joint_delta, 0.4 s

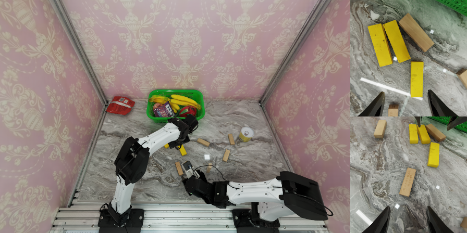R joints 76 83 35 0 33 29, 172 1 83, 66 41 -63, 55 -83 4, 52. L joints -41 117 96 -59 -16 -63, 354 52 95, 32 10 -94, 39 -92 4, 59. Camera -109 58 897, 62 0 -78, 0 -100 0

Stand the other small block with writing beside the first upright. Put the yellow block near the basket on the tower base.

R535632589475621668501 L476576574470521479501
